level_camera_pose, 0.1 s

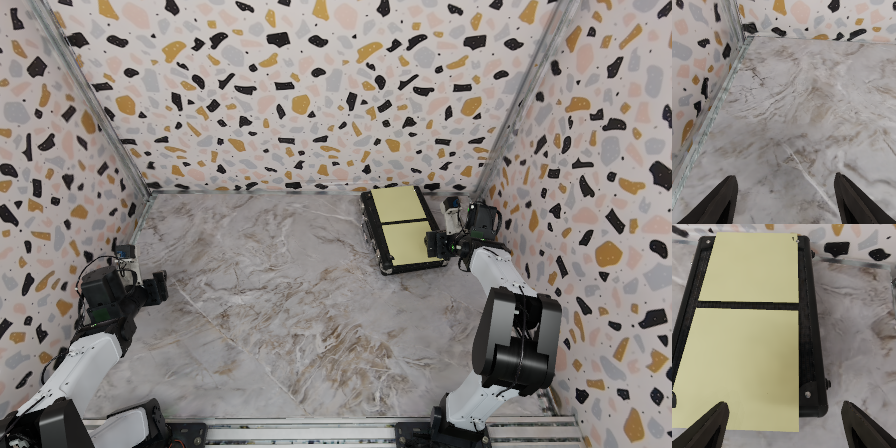R 304 747 578, -12 70 70, 99 0 17, 80. L -441 752 452, -13 52 85, 99 0 15, 70. Camera 887, 2 77 64, 100 -2 0
R576687394488570570599500517080 L390688363487552585599500515070

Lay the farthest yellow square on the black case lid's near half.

R574684384488572569599501516080
